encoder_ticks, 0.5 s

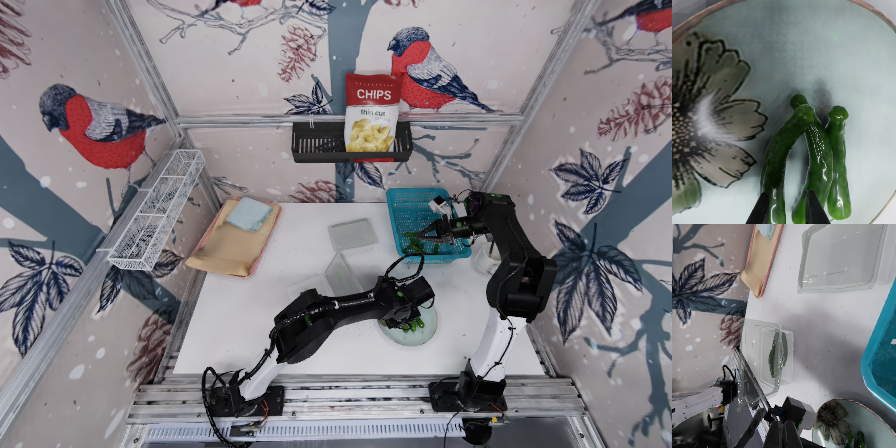R joints -8 117 109 -86 -62 -21, 398 -212 225, 10 89 -45, 22 -46 -86, 0. L joints -66 127 100 -42 -2 -82, 215 -156 44, 19 -30 -94, 26 -91 34, 21. Camera -107 60 898, 64 -1 -77, -2 -100 0
1956,3382,3288,1071,1345,1812,0,1303,3493,3189,1566,2020,1114,21

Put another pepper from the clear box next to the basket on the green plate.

1956,3382,3288,1071,1345,1812,0,1305,3440,3283,1383,2004,1109,22
